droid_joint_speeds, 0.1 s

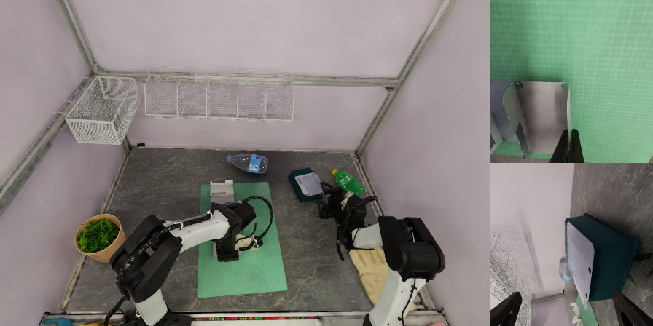R joints 3 115 43 56 -18 86, 486 -224 86, 89 36 -26, -25 -9 -96, 92. L joints -39 97 59 -50 -1 39, 225 124 43, 2 -1 -100, -98 -20 -1, 1. Camera -95 85 881, 66 1 -75, 7 -100 6

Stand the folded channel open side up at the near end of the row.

[0.00, 0.00, 0.00, 0.00, 0.00, 0.00, 0.00, 0.01, 0.02, 0.02, 0.00, 0.01, -0.01, 1.00]
